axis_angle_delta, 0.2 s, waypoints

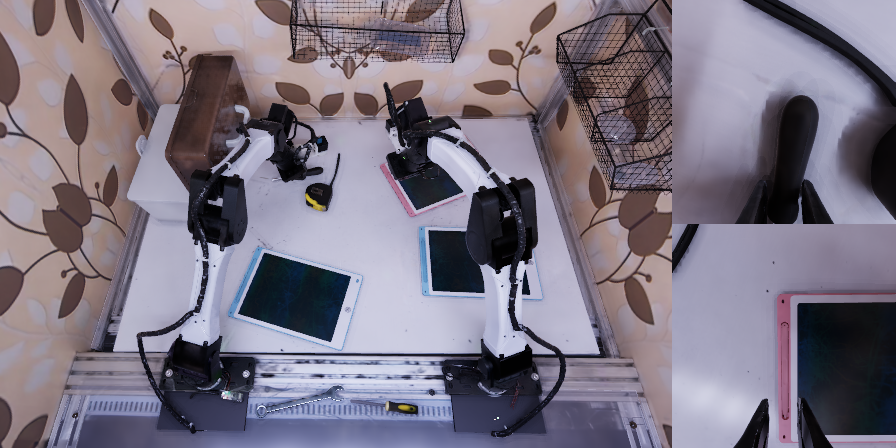R 487 -133 89, 33 15 -93, 39 -92 -1, 17. L 534 137 18, 22 -28 -94, -91 -40 -9, 22. Camera -131 5 917, 49 3 -87, 2 -100 -2

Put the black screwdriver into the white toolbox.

right rotation: -0.08 0.95 0.30 0.1; gripper: 1.7
left position: -0.9 -0.1 3.9; rotation: 0.08 -0.60 -0.80 0.1; gripper: 1.6
